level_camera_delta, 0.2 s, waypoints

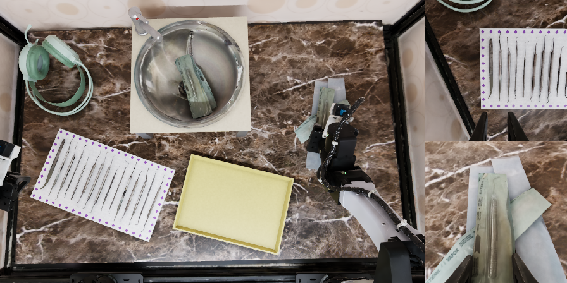R 306 862 155, 14 74 65, 98 -2 -18, 43. L -479 735 7, 12 95 30, 94 -1 -34, 20. Camera 885, -2 99 13, 100 2 0

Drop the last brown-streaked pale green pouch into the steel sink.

R501428516508500501485 L500500500500500500501
